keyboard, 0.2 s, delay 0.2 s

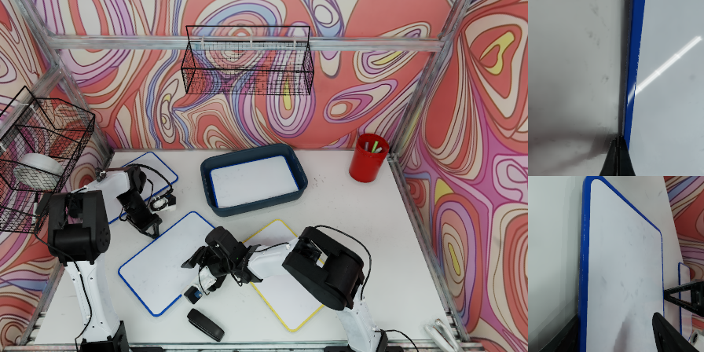R -209 848 358, -81 59 5, -51 -73 46, 64. L -353 870 492, 21 96 -19, 73 -28 -63, 0. Camera 883, 0 76 65, 100 0 0

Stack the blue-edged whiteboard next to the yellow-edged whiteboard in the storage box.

R> r1 w2 i1 x1 L> d1 s1
